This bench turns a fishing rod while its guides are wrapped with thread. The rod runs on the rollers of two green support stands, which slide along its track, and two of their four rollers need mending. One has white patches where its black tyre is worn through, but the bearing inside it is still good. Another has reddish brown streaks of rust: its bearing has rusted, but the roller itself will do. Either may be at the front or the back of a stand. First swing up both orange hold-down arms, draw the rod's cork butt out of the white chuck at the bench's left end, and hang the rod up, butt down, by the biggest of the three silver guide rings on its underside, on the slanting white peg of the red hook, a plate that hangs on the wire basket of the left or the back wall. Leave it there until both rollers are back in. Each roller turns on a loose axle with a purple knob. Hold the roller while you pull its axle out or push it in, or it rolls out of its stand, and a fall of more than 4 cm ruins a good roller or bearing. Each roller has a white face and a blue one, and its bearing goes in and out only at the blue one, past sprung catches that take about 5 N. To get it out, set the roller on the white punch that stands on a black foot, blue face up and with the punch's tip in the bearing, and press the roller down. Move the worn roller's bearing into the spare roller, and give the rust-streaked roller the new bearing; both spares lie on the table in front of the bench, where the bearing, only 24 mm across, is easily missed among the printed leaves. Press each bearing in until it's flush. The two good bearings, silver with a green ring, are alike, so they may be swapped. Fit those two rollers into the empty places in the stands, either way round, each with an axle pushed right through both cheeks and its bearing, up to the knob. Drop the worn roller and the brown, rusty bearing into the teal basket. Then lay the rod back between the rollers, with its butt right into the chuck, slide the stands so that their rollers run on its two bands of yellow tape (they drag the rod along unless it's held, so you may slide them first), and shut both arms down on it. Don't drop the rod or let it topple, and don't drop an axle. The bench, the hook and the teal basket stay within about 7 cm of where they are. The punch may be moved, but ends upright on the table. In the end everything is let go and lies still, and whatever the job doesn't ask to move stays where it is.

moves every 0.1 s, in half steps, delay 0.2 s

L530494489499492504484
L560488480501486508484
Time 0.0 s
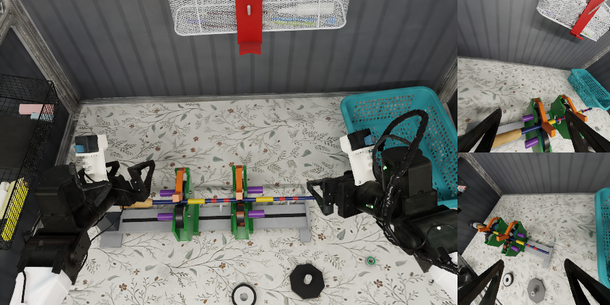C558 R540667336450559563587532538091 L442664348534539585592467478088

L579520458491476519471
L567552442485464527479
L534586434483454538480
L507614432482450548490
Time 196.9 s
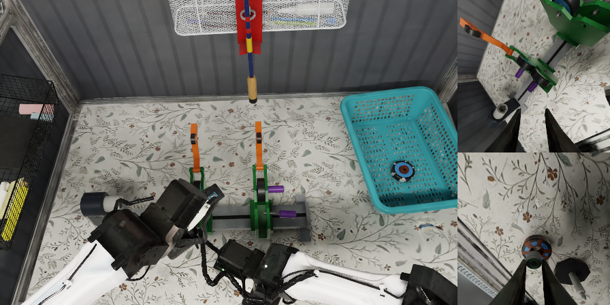C558 R506720291492600502546502589023 L464680323500585553557543430033

R509506502
R504502501
hold
hold
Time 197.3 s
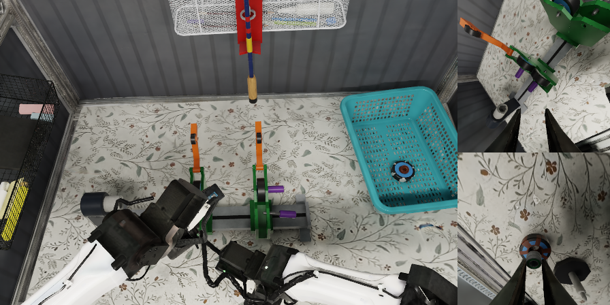C558 R507721291493600503546500589023 L464680323500585553557543430033

hold
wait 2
R505510504
R509522505497500497500
R507524504
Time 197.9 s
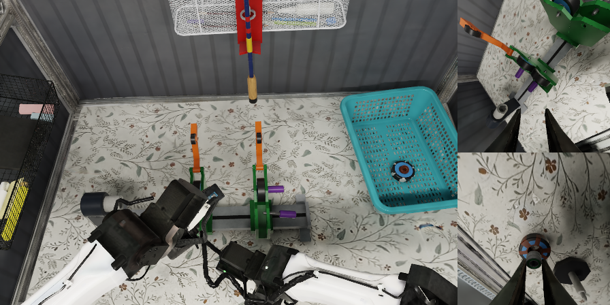C558 R507721291493600503546500589023 L464680323500585553557543430033

R503520505
R500512503
R499508502
R500506500500498503500
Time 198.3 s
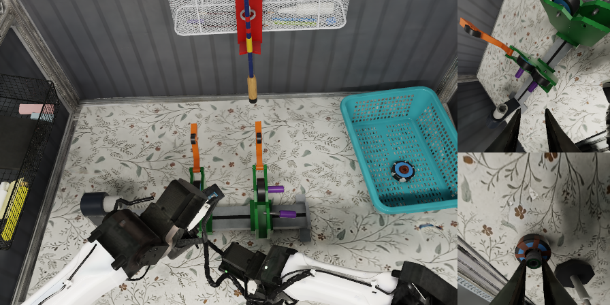C558 R509724291495600502547500588023 L464680323500585553557543430033

R503506500
R504506498
R508508497
R503508500
R499510502502498501500
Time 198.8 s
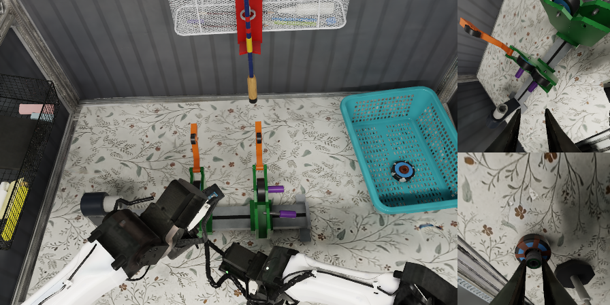C558 R509724291494600503547500588023 L464680323500585553557544430033

R499510502
R499510502
R499510502
R499510502
R499510502
R499510502
R499510502
R499510502
R499510502
R499510502
R499510502
R499510502
R499510502
R495498503
R492488506502498504500
R492486506500498503500
R493486505500498500500
R493486505
R491486508
R492486506
R492486506
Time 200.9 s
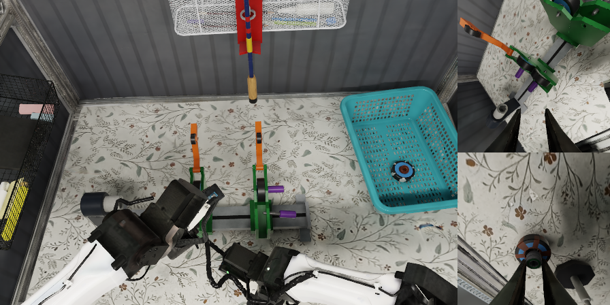C558 R508724292494600503547500588023 L464680323500585553557544430033

R493488505
R499494502
hold
hold
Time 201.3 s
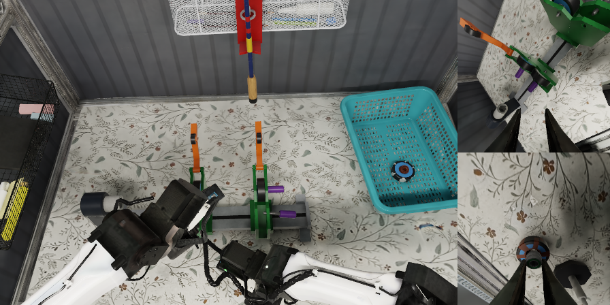C558 R507722292493600504546500589023 L464680323500585553557544430033

hold
hold
hold
hold
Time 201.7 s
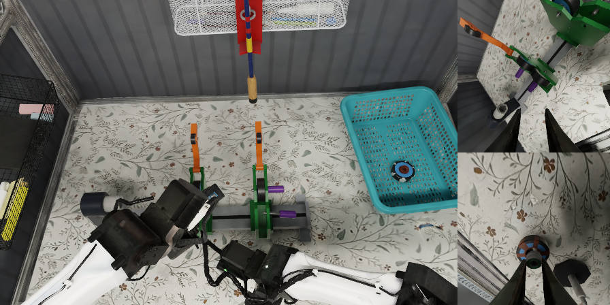C558 R508722292493600503546500589023 L464680323500585553557544430033

R501510496
R502518491498498499500
R502522491
R505524491
R505518491
R505508491
R508506491
R511508488
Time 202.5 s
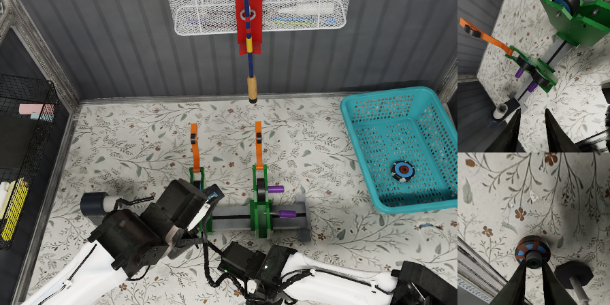C558 R508724292495600503546500589023 L464680323500585553557544430033

R513508488
R511504488
R501500493502500504500
R492498501503500505500
